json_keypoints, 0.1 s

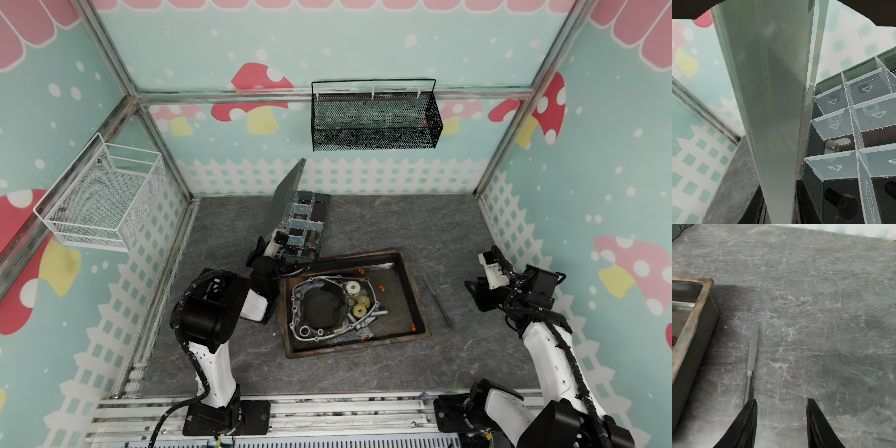R 294 -343 140, 73 21 -65, 26 -96 -2, 34. L 455 261 113, 97 22 -11, 11 -80 -59, 16. Camera -86 55 886, 62 -2 -79, -1 -100 1
{"right": {"points": [206.4, -368.3, 217.4, 287.0, -317.1, 140.0, 301.1, -368.8, 139.0]}, "left": {"points": [338.8, 234.6, 126.1, 457.1, 246.7, 102.0, 453.2, 275.0, 123.1]}}

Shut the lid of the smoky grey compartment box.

{"right": {"points": [206.4, -368.1, 217.6, 287.0, -316.6, 140.2, 301.2, -369.2, 139.2]}, "left": {"points": [336.5, 241.5, 120.6, 452.4, 263.6, 93.7, 447.9, 287.9, 112.2]}}
